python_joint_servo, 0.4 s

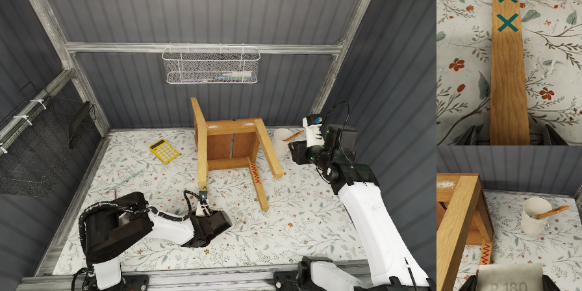R joints -4 62 63 -31 -11 -6, 350 -298 303, 86 13 -49, 14 -99 -1, 54. L joints -66 107 46 -4 -43 -56, 249 27 14, 75 -1 -66, 0 -100 1, 58. Camera -121 -5 805, 68 -3 -73, -2 -100 2
right.servo_j([-0.071, 1.087, 1.104, -0.536, -0.185, -0.107])
right.gripper.move(0.054)
left.servo_j([-1.151, 1.872, 0.811, -0.067, -0.758, -0.972])
left.gripper.move(0.058)

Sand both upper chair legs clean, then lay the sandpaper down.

right.servo_j([-0.216, 1.070, 0.876, -0.343, -0.372, -0.219])
right.gripper.move(0.050)
left.servo_j([-1.249, 1.737, 0.763, -0.162, -0.829, -1.008])
